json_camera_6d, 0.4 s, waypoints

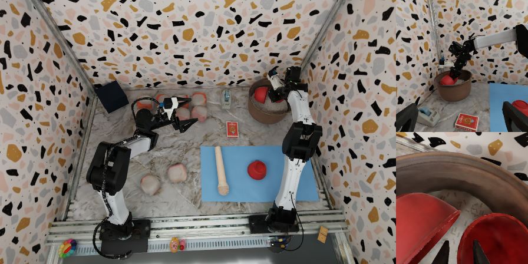R 382 -196 1105, -10 -11 99, 93 -37 6, 27. L -25 -88 858, 95 -30 -1, 27 86 -43, 93. Camera 978, 1 -49 -87
{"right": {"position": [0.382, -0.196, 1.105], "rotation": [-0.356, -0.924, -0.138, 0.929, -0.367, 0.058], "gripper": 0.027}, "left": {"position": [-0.025, -0.088, 0.858], "rotation": [-0.138, -0.402, -0.905, 0.271, 0.864, -0.425], "gripper": 0.093}}

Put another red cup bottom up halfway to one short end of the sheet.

{"right": {"position": [0.382, -0.194, 1.111], "rotation": [-0.347, -0.928, -0.132, 0.932, -0.357, 0.059], "gripper": 0.027}, "left": {"position": [-0.025, -0.088, 0.858], "rotation": [-0.139, -0.401, -0.905, 0.271, 0.864, -0.424], "gripper": 0.094}}
